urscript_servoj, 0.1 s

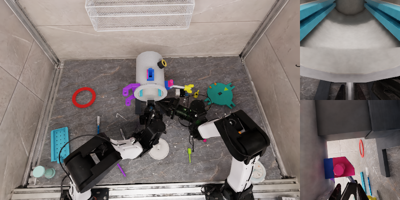R joints 24 117 40 72 -36 92, 393 -31 108, 50 86 -8, -12 -2 -99, 22. L joints -52 114 49 45 -51 -16, 380 14 101, 97 -1 -24, -1 -100 1, 11. Camera 33 30 838, 45 -2 -89, -4 -100 0
servoj([0.4111, 2.0483, 0.7041, 1.2539, -0.6323, 1.6062]) # right
rq_move(193) # right
servoj([-0.9098, 1.9944, 0.8603, 0.7784, -0.8861, -0.2804]) # left
rq_move(225) # left

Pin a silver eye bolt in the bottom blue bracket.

servoj([0.4080, 1.9954, 0.6720, 1.2262, -0.6165, 1.5673]) # right
servoj([-0.9125, 2.0164, 0.8414, 0.8643, -0.8853, -0.2504]) # left
rq_move(255) # left
